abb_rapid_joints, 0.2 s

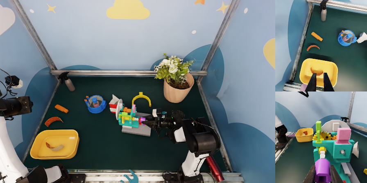R joints 9 101 24 78 -73 1, 281 -104 153, 15 99 0, 99 -15 -2, 26. L joints 31 72 106 -86 13 15, 239 406 370, 63 12 -77, 20 -98 0, 14. Camera -117 -63 898, 63 0 -77, 0 -100 0
T_ROB_R: MoveAbsJ [8.6,101.5,23.6,77.8,-73.5,1.1], vmax, fine, tool0;
T_ROB_R: g_MoveTo 25.8;
T_ROB_L: MoveAbsJ [31.4,72.0,105.7,-85.7,13.4,15.0], vmax, fine, tool0;
T_ROB_L: g_MoveTo 13.9;

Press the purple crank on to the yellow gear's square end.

T_ROB_R: MoveAbsJ [9.8,100.0,23.9,73.1,-71.9,-1.7], vmax, fine, tool0;
T_ROB_R: g_MoveTo 0.4;
T_ROB_L: g_MoveTo 14.0;
